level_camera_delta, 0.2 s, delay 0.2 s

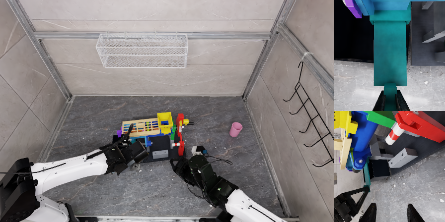R 35 735 329, -57 53 63, 55 82 -18, 40. L -165 768 356, -6 88 47, 99 0 14, 14. Camera 873, 0 76 65, 100 0 0

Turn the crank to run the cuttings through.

R500500500500500500501 L500500505500500500486
